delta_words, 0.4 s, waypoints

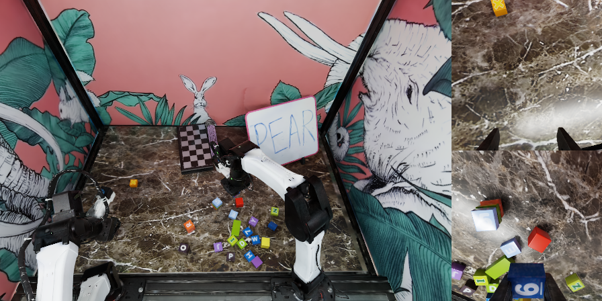R 52 792 445, -4 100 5, 78 0 63, 29. L -359 761 304, 9 88 47, 98 1 -20, 54. Camera 910, 2 78 63, 100 -2 0

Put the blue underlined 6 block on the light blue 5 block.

R left 67 down 17 near 9 tipnear 4 ccw 4 tipright 3 close 10 L away 1 tipaway 0 open 1
